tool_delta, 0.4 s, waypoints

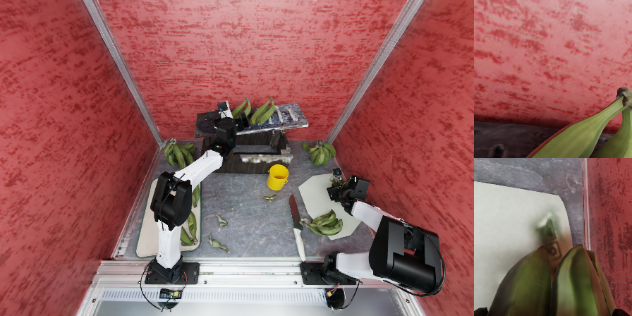R 520 710 393, 36 65 67, 86 -50 1, 72. L -16 449 632, 8 -6 100, 95 -31 -9, 90. Camera 797, 1 77 63, 100 -1 0

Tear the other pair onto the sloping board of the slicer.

R490498514495502502490 L491499500499496501501
